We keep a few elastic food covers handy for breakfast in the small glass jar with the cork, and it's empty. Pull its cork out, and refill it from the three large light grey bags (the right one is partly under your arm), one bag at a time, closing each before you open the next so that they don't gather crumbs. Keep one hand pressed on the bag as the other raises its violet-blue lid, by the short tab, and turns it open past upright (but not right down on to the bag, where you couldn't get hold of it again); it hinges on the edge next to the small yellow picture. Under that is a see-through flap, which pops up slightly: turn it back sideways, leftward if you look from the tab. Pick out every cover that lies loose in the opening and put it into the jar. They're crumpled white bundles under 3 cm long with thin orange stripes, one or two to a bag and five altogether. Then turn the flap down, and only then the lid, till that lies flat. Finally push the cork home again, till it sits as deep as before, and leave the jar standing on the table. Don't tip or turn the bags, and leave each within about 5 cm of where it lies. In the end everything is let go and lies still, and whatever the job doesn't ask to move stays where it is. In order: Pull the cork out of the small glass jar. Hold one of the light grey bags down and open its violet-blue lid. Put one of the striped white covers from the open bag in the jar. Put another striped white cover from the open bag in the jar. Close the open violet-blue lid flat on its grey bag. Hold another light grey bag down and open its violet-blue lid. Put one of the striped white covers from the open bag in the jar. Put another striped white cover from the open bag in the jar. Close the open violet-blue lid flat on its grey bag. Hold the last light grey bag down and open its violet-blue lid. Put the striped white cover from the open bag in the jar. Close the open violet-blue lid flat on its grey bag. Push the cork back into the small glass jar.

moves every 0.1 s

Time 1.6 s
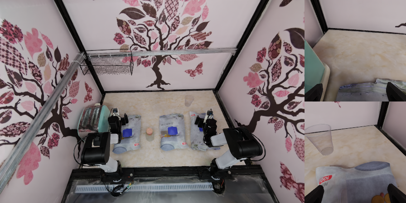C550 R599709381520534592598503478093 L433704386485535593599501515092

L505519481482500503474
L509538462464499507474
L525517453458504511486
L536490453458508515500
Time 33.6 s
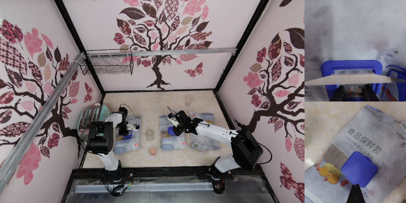C550 R537709356469588536576500564000 L446727356499600499513499401030

hold
hold
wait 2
L499500500500500500494
L499500500499500500494
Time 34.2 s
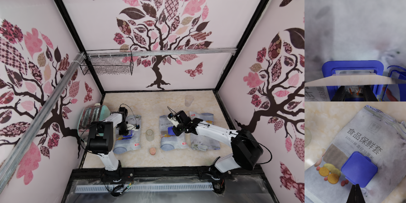C550 R537709356469588536576500564000 L446727357499600500513500401026

L499500499499500500488
L500500500500500500488
L500500500500500500488
L500500500500500500494
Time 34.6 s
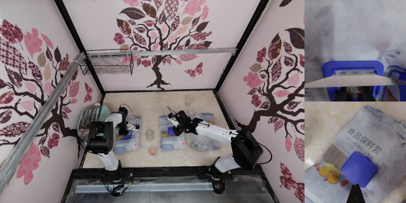C550 R537709356469588536576500564000 L446727357499600500513500401023

L500500500500500500494
L501489495496500500494
L503479490492499500504
L506460489492498500500
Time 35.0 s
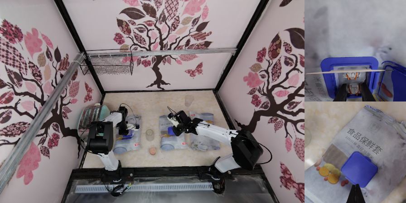C550 R537709356469588536576500564000 L446724356499600496513496401023

L509446490494498501500
L522433491498498501500
L533424493502499500500
L547432493504499500500
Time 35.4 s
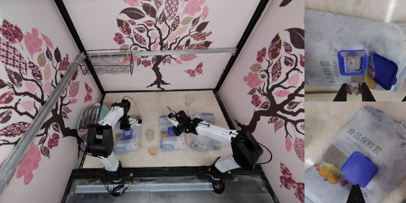C550 R537709356469588536576500564000 L454706358499600498511498401023

L556446492504498499500
L566470486501499499500
L573486486501499499500
L573503486500501499500
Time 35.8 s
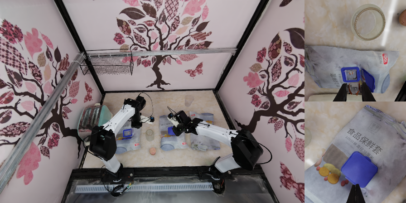C550 R537709356469588536576500564000 L474696355500600502506502400023

L571515488500502499500
L548519491500500499500
L530518496501498499500
L514508502502496498500
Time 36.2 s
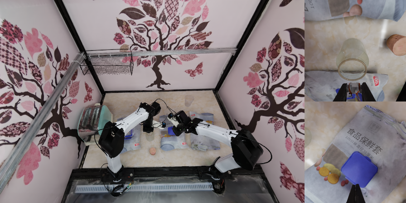C550 R537709356469588536576500564000 L492703350498600499500499400023

L506504503501496498500
L503501502501498498500
L503500501
L502500500
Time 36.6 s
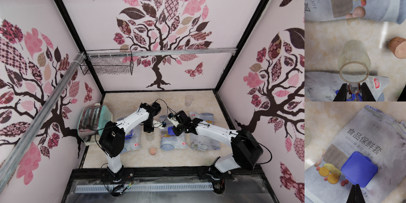C550 R537709356469588536576500564000 L493704350498600499501499400023

L502500500
hold
L502498500
L502498500
